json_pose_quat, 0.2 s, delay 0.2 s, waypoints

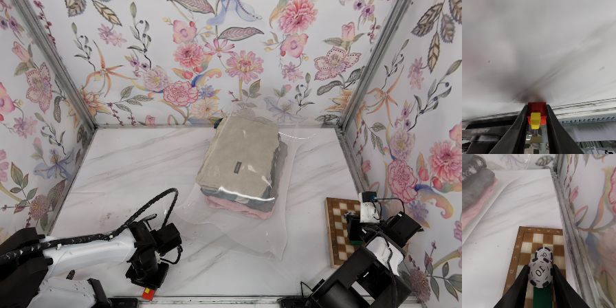R 250 -460 83, 76 -3 -64, -4 -100 -1, 38. L 71 175 20, -20 7 -98, -26 -97 -1, 27. Camera -133 -67 876, 64 0 -77, 0 -100 -1
{"right": {"position": [0.250, -0.460, 0.083], "rotation": [0.005, 0.906, -0.022, 0.422], "gripper": 0.038}, "left": {"position": [0.071, 0.175, 0.020], "rotation": [0.019, -0.986, 0.129, 0.104], "gripper": 0.027}}

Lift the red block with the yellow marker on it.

{"right": {"position": [0.271, -0.470, 0.069], "rotation": [0.021, 0.908, -0.056, 0.414], "gripper": 0.028}, "left": {"rotation": [0.020, -0.986, 0.131, 0.104], "gripper": 0.019}}
